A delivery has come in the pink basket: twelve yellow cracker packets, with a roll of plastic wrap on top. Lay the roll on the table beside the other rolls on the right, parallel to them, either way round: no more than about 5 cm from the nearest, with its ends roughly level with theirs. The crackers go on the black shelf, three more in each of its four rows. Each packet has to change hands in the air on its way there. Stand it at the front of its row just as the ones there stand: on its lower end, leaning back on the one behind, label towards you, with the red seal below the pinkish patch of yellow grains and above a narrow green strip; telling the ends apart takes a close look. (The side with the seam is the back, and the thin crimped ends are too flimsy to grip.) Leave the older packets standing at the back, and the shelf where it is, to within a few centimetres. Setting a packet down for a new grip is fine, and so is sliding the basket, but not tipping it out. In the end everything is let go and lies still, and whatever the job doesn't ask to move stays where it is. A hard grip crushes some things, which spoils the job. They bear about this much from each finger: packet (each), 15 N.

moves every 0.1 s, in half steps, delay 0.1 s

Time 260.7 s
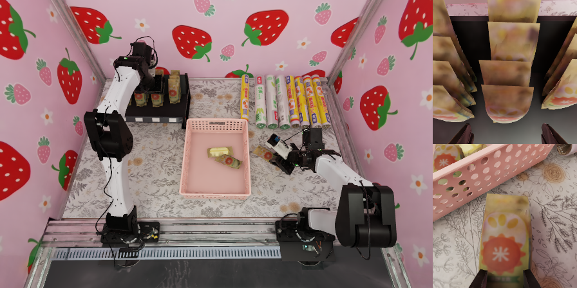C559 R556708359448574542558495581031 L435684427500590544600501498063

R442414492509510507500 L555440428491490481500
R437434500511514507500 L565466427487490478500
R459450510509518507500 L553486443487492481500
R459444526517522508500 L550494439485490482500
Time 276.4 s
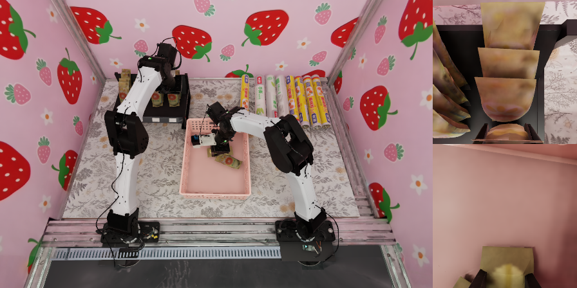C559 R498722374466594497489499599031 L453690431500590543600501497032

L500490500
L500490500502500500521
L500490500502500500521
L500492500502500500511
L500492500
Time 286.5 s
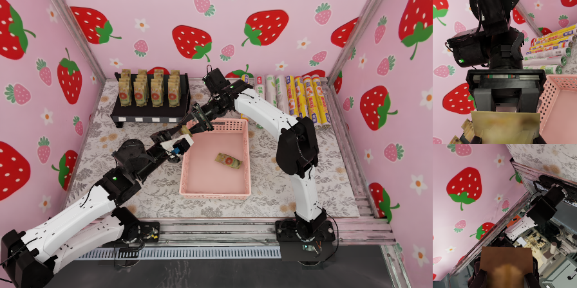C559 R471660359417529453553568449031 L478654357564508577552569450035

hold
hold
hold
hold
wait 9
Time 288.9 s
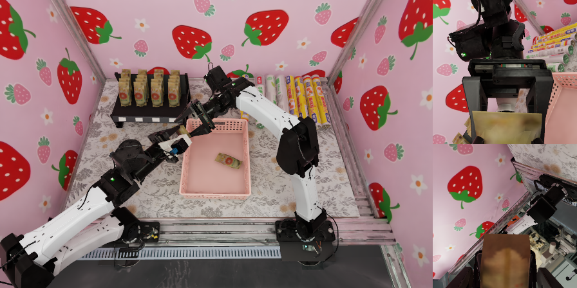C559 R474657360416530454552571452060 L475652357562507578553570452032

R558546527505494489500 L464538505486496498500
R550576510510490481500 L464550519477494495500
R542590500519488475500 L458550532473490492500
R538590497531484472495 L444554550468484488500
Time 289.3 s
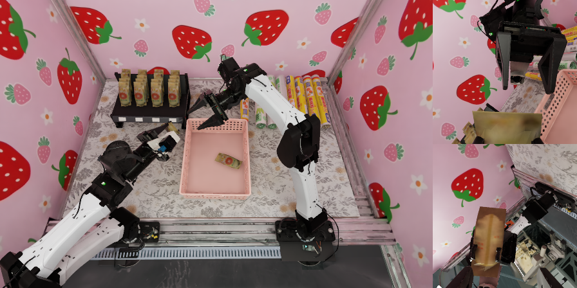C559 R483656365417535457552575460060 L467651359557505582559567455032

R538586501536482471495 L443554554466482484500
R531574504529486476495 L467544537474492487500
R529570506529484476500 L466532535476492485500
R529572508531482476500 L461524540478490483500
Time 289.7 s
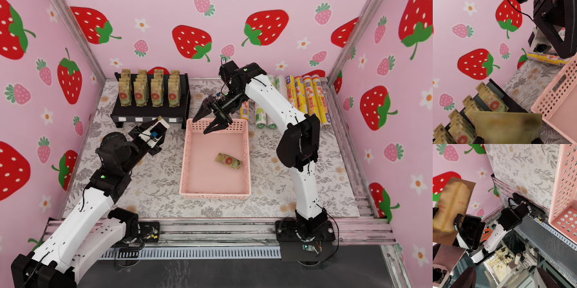C559 R487662364423549458561576478055 L457658368547515587567558454032

R525564507523484477500 L464514533482490484500
R525564507525482476500 L461508538483488482500
R527568506529478474500 L457510542481486482500
R523566505521482477500 L464504535486488484500
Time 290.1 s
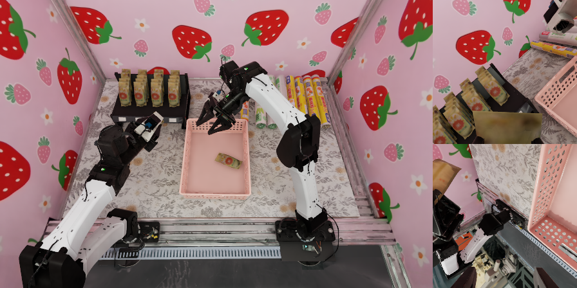C559 R491666365430560462567574494054 L450663374540522589574550454032

R525570505523478475500 L459506540486486484500
R525572503525474473500 L455510542483486482500
R520566501519478475500 L463508537486488484500
R520568501521474473500 L457508542483486482500
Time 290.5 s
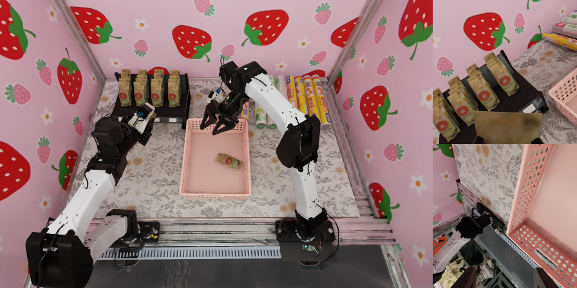C559 R494671365438571466572569511054 L442665381533527591581541458032

R523574503520472471500 L455510544483484482500
R518568502517476474500 L461508538486486484500
R520572501516474472500 L455516540482484484500
R524576501518470471500 L451520543480482483500
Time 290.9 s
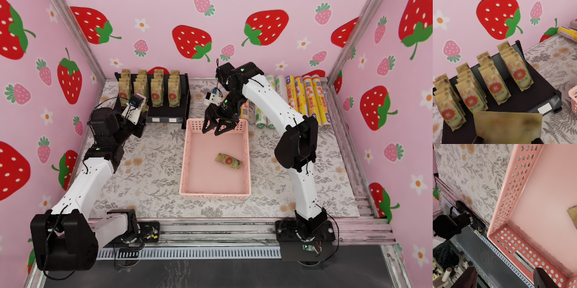C559 R496674366447579470575561528054 L435667388526532591587534463032

R522570501513474474500 L459516538484486484500
R524574501514472472500 L453520541482484484500
R526578501514468468500 L449524541480482483500
R524574499510472470500 L458518536482484484500
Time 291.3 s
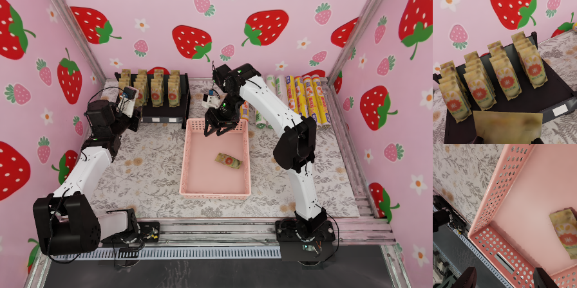C559 R498678366456586475574551544054 L427669395520537591591526469032

R526578499510470468500 L453522539480482485500
R528576500512466468500 L447526541478480483500
R526570499508472471500 L452524537480480485500
R526574499508468467500 L446528537478478485500
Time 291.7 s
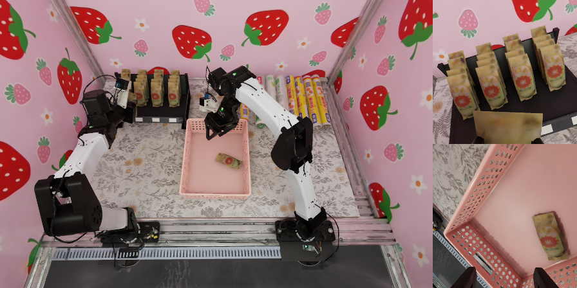C559 R499682367466592479571540558054 L420670403515543589595518475032

R530578498509466464500 L445532540476478483500
R528572496506472467500 L452526535480480485500
R528570496506468467500 L444532536478478485500
R530572498507464465500 L444538536476478483500
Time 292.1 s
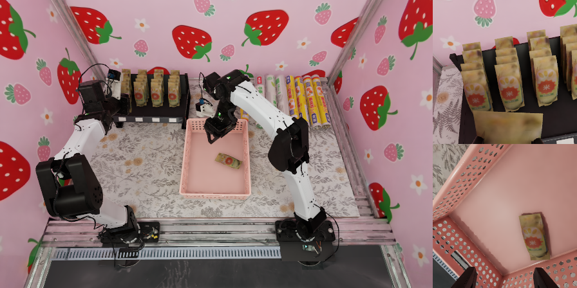C559 R501686367477596483565528571054 L412672410509550586598511483032

R530570498504470467500 L452532533480480487500
R530570496504468467500 L454540530480482487500
R532570496502470467500 L463544523482486488500
R530568498502472467500 L463540525484486488500
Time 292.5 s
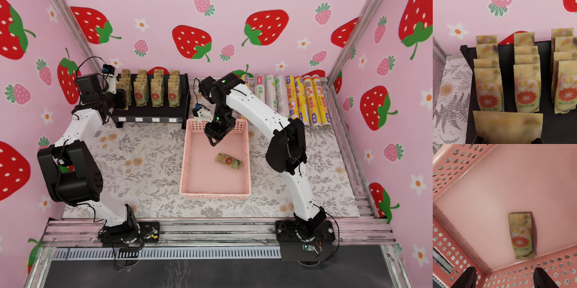C559 R503690367488598487556517581054 L406675416505556583599506491032

R526574499500474470500 L467540523487488492500
R524578497498478472500 L474538518489492493500
R522578497499480474500 L480534515491494493500
R520572497497484476500 L481530511493494495500
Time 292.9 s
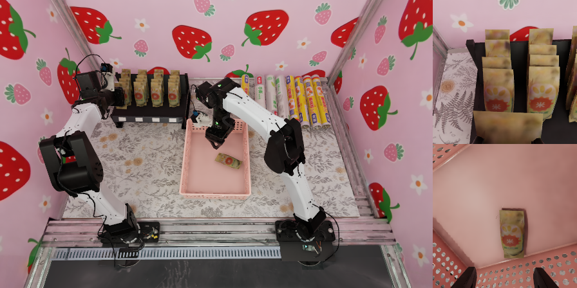C559 R505694367496599490548510587054 L402679420503559581600503494032

R516566500497488480500 L485526508495496495500
R516564498496490482500 L485522508495496495500
R518566496494492483500 L485518510497496496500
R516564496494494483500 L485518512497496496500
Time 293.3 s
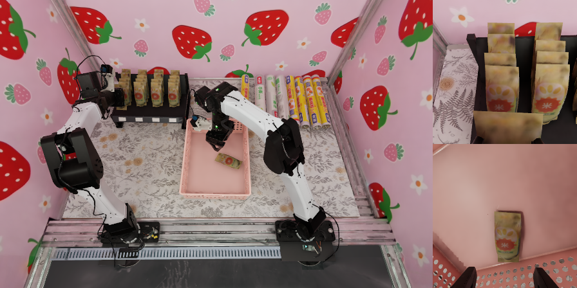C559 R505698368500600492544508589054 L401682421503561579600502495032

R514558496494494483500 L489516510
R515552494494496483500 L489512508
R515550492494496483500 L489508506
R517548490492496483500 L489506506
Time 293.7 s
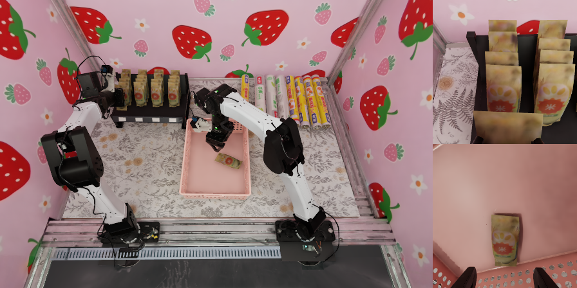C559 R505699368500600493543506590054 L400683422503561579600502495032

R517546490492496485500 L489508506
R517546490492496485500 L491508505
R515540490492498485500 L492508503
R509524495495498491500 L496504503
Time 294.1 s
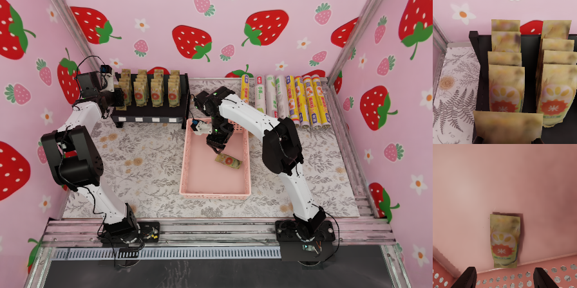C559 R506704367505599490543507590054 L399684422502562579600501497032

R506508497
R504496499
R504494497
R504494497
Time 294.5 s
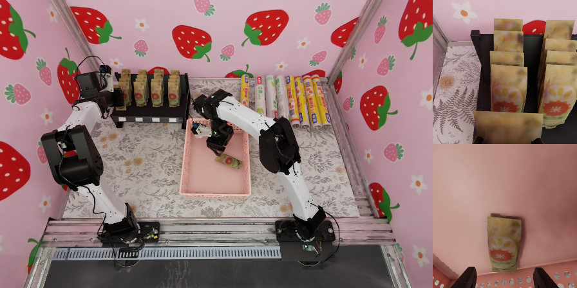C559 R506706367507599489542507591054 L399684422502561579600500497032

R502494498
R502494500
R500494500
R500494502
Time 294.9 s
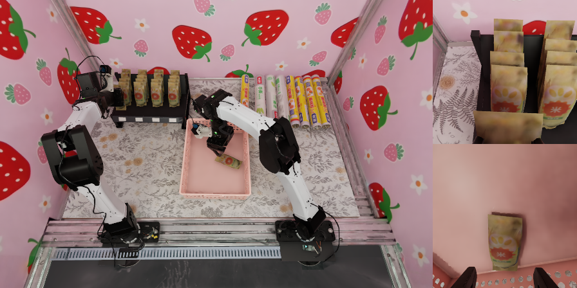C559 R507706367508599489542507591054 L399684422502561579600500497032

R498494502
R498494502
R498494502
R498494502
R498494502
R496496501
R496496501
R496496501
R498496502
R498496502
R498496500
R498496500
R500502500 L500502502
R500508498 L501504506
R502514498 L501506510
R503520496 L502506512
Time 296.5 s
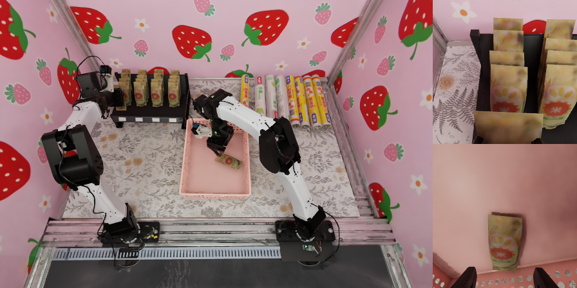C559 R507706367508599489542507591054 L399685423502562579600500497032

R503522496 L504502512
R503520496 L504500512
R501520496502502502500 L504498512
R501520496 L504500512
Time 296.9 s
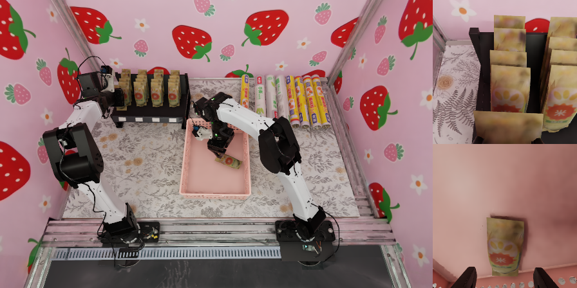C559 R507709366508599489542507591054 L399686424502562578600500497032

R501520496 L504502512
R502522498 L504502512
R502522498 L504502514
R502522498 L506500513
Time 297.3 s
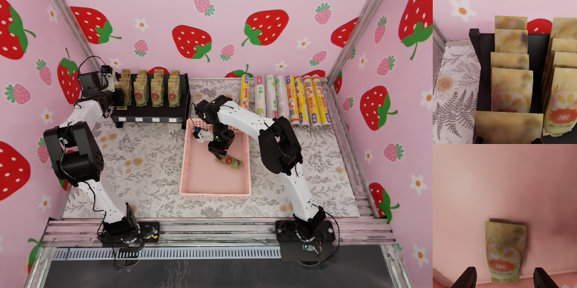C559 R508712366508599489542507591054 L398687425502562578600500497032

R502518498 L506500511
R501518496 L508502511
R501520496 L508504511
R503522496 L508506513
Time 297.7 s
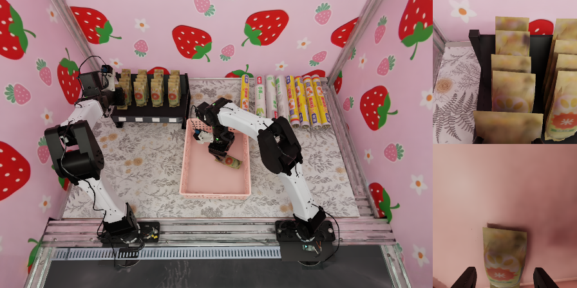C559 R508714366508599489542507591054 L398688426502562579600500497032

R503522496 L508506511
R501522496 L508506511
R501516496 L507502509
R501516496 L507504507
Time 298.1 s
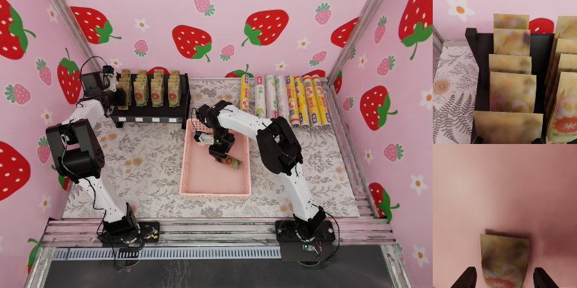C559 R508717366508599489542507591054 L399689427503562578600500497032

R501518496 L505506505
R503522494 L505508505
R503522494 L504512503
R503518494500502498495 L506514501
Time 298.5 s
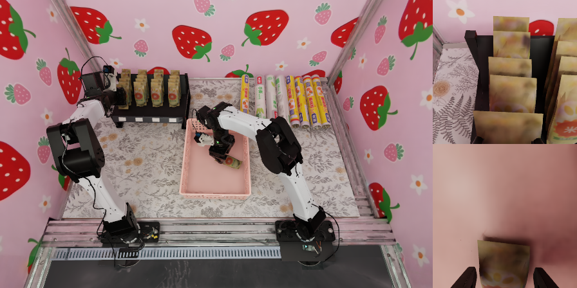C559 R508719365507599490542506591054 L399689428503561579600500497032

R501512496500502500495 L506512499
R501510496500502500495 L506512499
R501510494500502498495 L508514497
R503510494498502498495 L508514497
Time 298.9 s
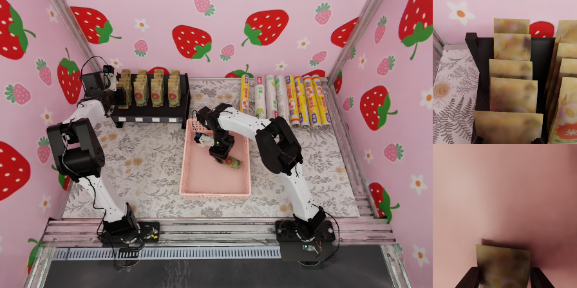C559 R508720366507599490542506591047 L398689429502560580600500497032

R503510494498502498495 L508514497
R503508494498502498495 L506514497
R501506494498502498495 L503514496
R499504496500502500495 L499512496
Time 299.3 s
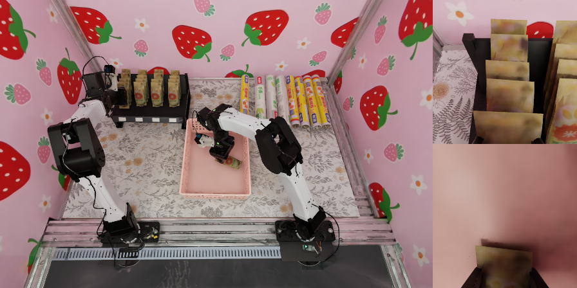C559 R509720365507599490542506590040 L399690429502560580600501497032

R500502498500502500495 L499508496
R500502498500500500495
R498498500500500500495
hold
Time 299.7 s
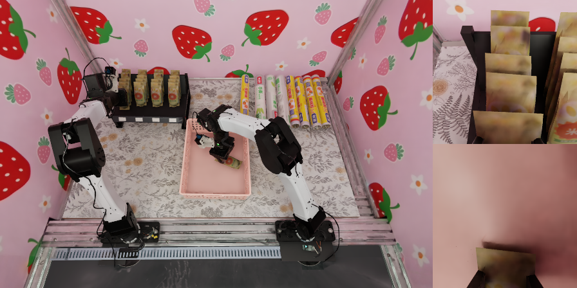C559 R509721365508599489543506590033 L399691428502562579600500498032

hold
hold
hold
L500498500500498500520
L500498500502498500520
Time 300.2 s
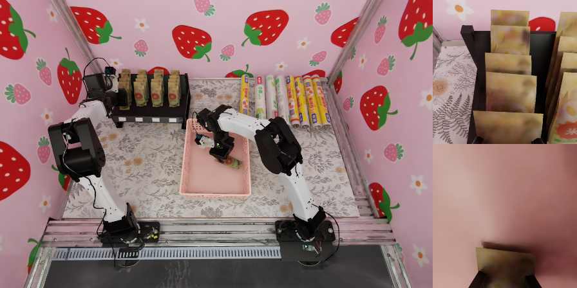C559 R509721365508599489543506590032 L399691428502562579600500498036

L500498500502498500512
hold
L500494500
L500494502
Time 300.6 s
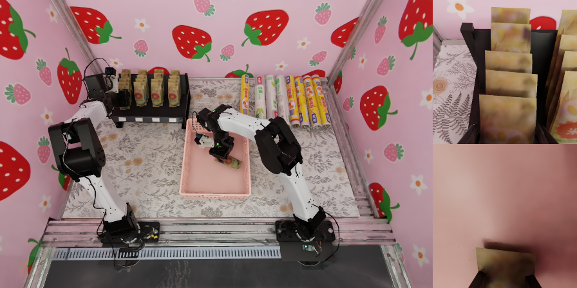C559 R508721365507599490543506590032 L399692428501562579600500498052

L500494500
L500496500
hold
hold
hold
hold
L500496500
L500496500
L500496500
hold
hold
L500496500
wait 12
R500484500
R500466500
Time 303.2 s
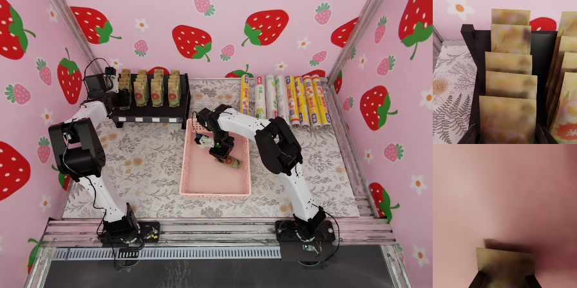C559 R508720365508599489543506590032 L399692428501561579600500499052

R502438500
R504418497
R518394496500506498500
R531374494500510498500
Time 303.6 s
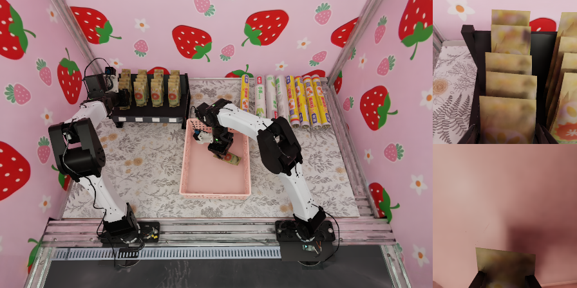C559 R507711366507599490543506590032 L399691428501561579600500499052

R564380494499526496500
R592394494501538494500
R613424497501546490500
R615448499501548490500
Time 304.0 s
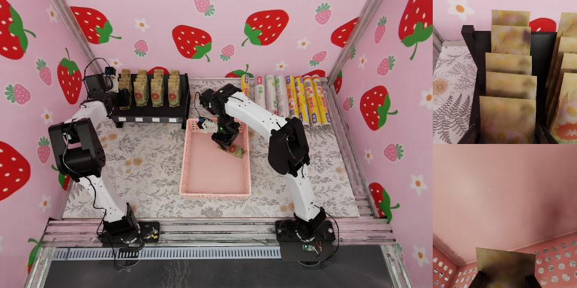C559 R514697366505599491552505585032 L399691428501561579600500499052

R594472496499538490500
R589490498501534490500
R591498502503534492500
R596504505505534491500
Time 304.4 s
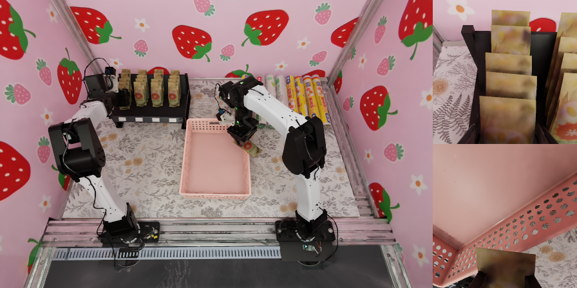C559 R528692366507599487569505573032 L399691428501561579600500499052

R592512512509532495500
R587524515511528494500
R585534515510524497500
R579544518510520497500
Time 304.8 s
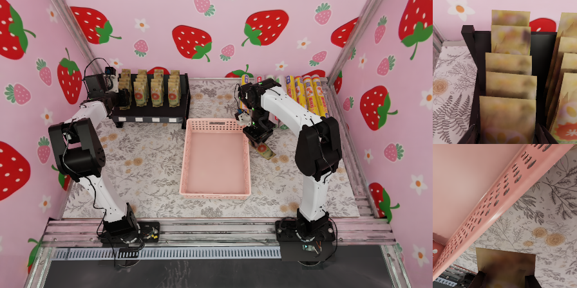C559 R542696365508599485580503560032 L399691428501561579600500499052

R577550520512516496500
R569552521512510496500
R555560521512506498500
R543570520514502498500
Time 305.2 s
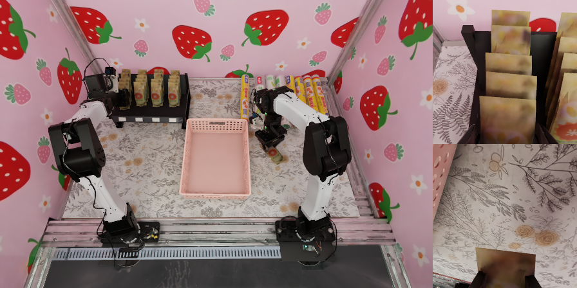C559 R553704366508598483586502551032 L399691428501561579600500499052

R526552517512498498500
R514546516512496498500
R507544519512498500500
R508550511508498499500
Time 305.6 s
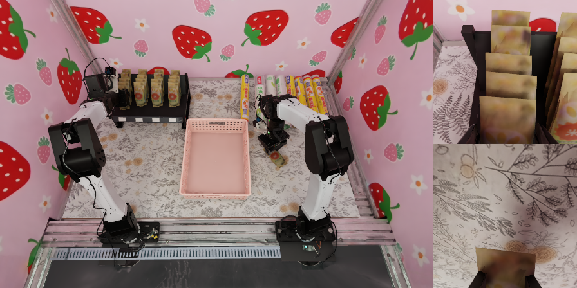C559 R556712367507599487586501550032 L399691428501561579600500499052

R507552507
R507538507
R509530505
R510520501499498496522
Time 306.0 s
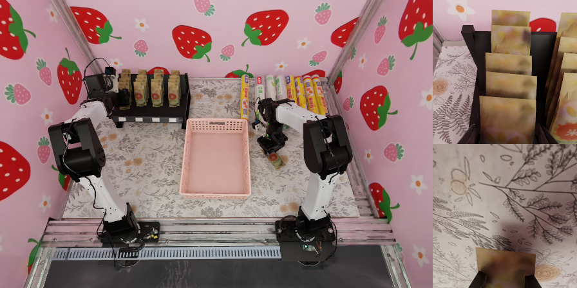C559 R556717368506599489586500551032 L399691428501561579600500499052

R512518498499498496522
R511516494497498496512
R511516494
R511514494
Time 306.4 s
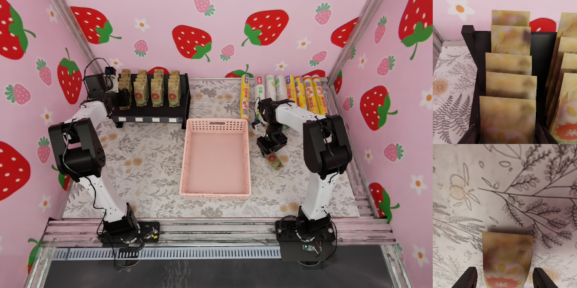C559 R556718369507599490586500551053 L399691428501561579600500499052

R510510497
R508486497504500499500
R505462495506500503500
R510454487517500510500
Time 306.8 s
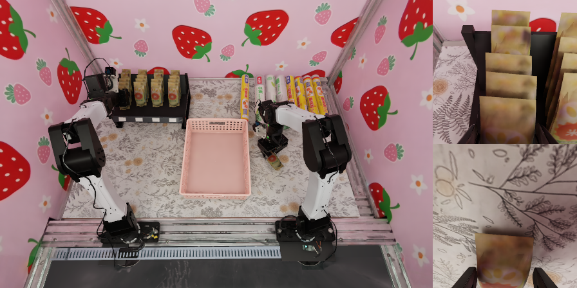C559 R557720368508599489586499551053 L399691428501561579600500499052

R513446478528500516500
R516452470539500523500
R511460476548500528500
R508470483553498531500
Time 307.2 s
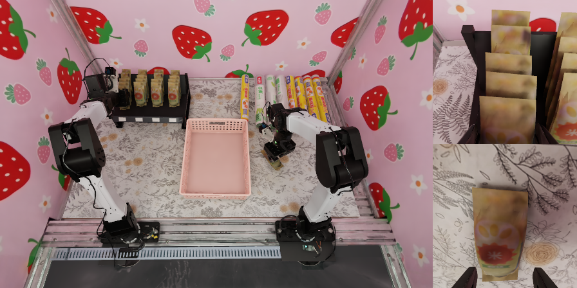C559 R562715361503600499586498550053 L399691428501561579600500499052

R505472489555498533500
R501472494557496535500
R498470498559496534500
R491470509546494528500
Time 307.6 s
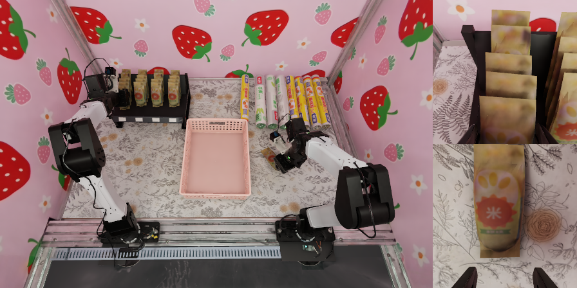C559 R567715352492598520588498548053 L399691428501561579600500499052

R489468511542492527500
R488470514540492525500
R492474501537494523500
R487472506531492518500
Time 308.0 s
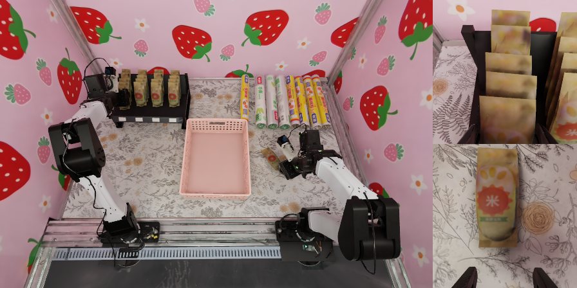C559 R569714350482592536588498547053 L399691428501561579600500499052

R487470512528492516500
R487472510528492516500
R492476503529494518500
R491474505526494517500
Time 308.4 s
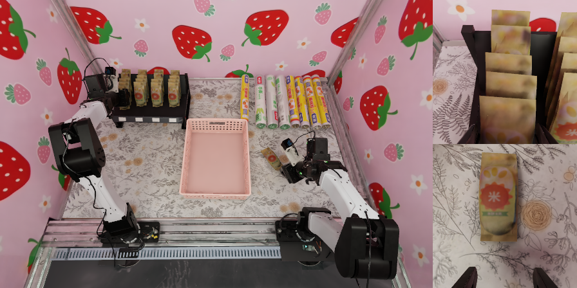C559 R570714348477587544588499547053 L399691428501561579600500499052

R489474508524492515500
R487474508524492515500
R487476508522492511500
R485476510519492510500
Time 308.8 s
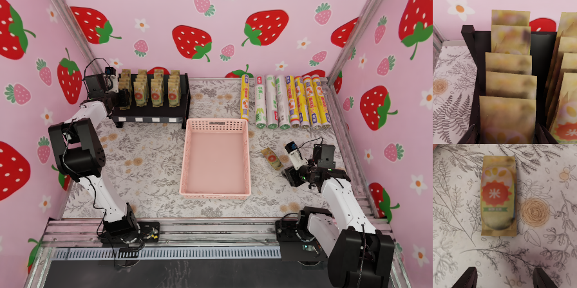C559 R570714347474583550588499547053 L399691428501561579600500499052

R484476514515492508500
R486478514513494506500
R488478516513496506500
R490478513513496506500
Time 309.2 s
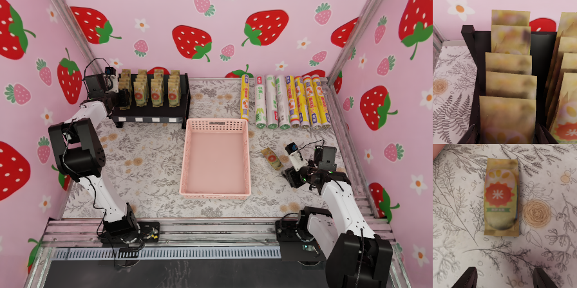C559 R570713346472581551587499549053 L399691428501561579600500499052

R492480513511496505500
R493486509506498503500
R497492506
R499494504
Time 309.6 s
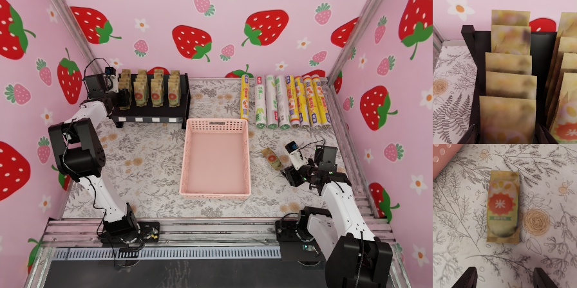C559 R569711348469578554587499550053 L399691428501561579600500499052

R500496502
R500496502
R502496502
R502496502
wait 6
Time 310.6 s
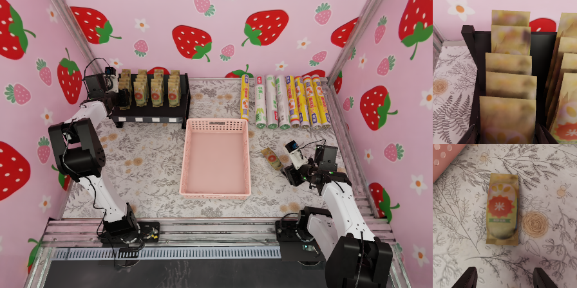C559 R569711348469578555587499550053 L399691428501561579600500499052

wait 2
R496506503
R493508507500502500500
R489510511
R492512515
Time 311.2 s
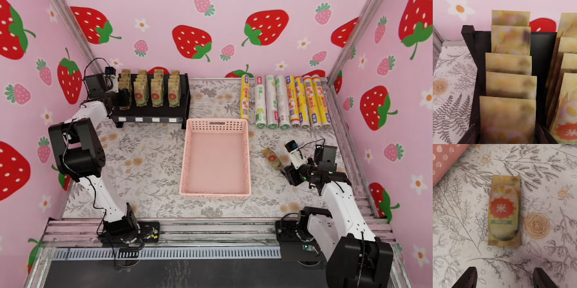C559 R568710349468577555587499550053 L399691428501561579600500499052

R494516515502504498500
R496520515
R498520512502506498500
R497524510
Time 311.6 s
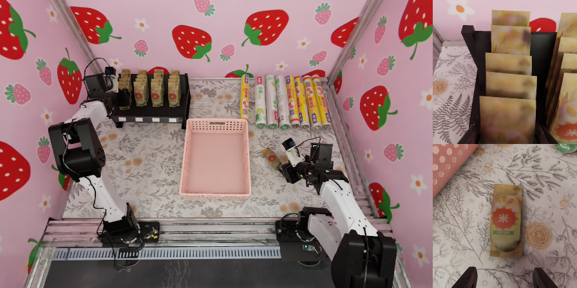C559 R566710351468576556586499550053 L399691428501561579600500499052

R497528508
R495526511
R497528510
R497528510502504498500
